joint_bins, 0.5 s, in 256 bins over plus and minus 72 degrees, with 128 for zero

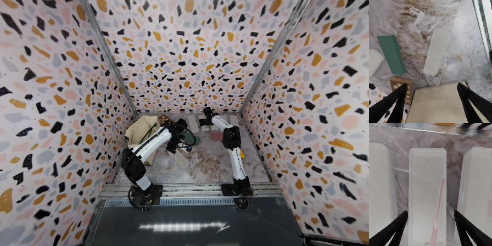R joints 16 143 123 -44 5 9, 567 -157 32, 44 3 -90, 11 -99 2, 88. L joints -39 94 90 -80 2 82, 237 105 182, 6 -9 -99, -85 51 -10, 90. Camera -131 66 885, 64 -2 -77, -1 -100 1

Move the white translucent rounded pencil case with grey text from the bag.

116 92 93 128 127 124 240 127 134 127 130 131 143 254
